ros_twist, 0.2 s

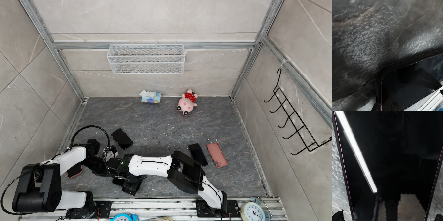R 113 92 27, -1 0 -100, 95 -32 -1, 84. L 155 219 28, -15 -52 -84, -24 -81 54, 12. Camera -117 -57 888, 64 -1 -77, -1 -100 0

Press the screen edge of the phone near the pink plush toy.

right_twist: {linear: {x: -0.002, y: -0.002, z: 0.001}, angular: {x: 0.00, y: 0.00, z: 0.00}}
right_gripper: {position: 0.085}
left_twist: {linear: {x: 0.000, y: 0.000, z: 0.000}, angular: {x: 0.00, y: 0.00, z: 0.00}}
left_gripper: {position: 0.011}
